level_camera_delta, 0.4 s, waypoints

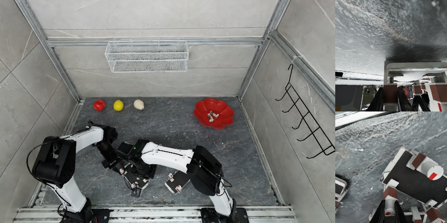R -106 805 283, -1 100 -2, -97 0 24, 14. L -229 824 312, 43 78 -45, 73 -1 68, 17. Camera 879, 0 76 65, 100 0 0

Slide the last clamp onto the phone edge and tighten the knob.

R494499500502489498486 L500499499499500500483
